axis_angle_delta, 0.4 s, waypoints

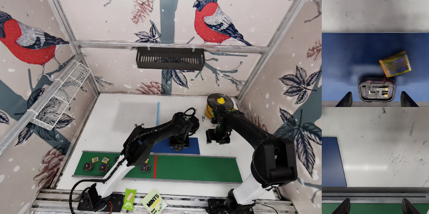R 299 -267 82, 0 0 -100, 0 -100 0, 64. L 292 -68 30, -1 1 -100, 1 -100 -1, 63. Camera -82 29 809, 66 2 -75, 4 -100 1

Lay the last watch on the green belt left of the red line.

right position: 0.0 0.0 0.0; rotation: -0.30 -0.30 -0.91 0.8; gripper: 6.4
left position: -0.1 -0.2 -1.2; rotation: -0.49 0.35 -0.80 0.8; gripper: 6.4
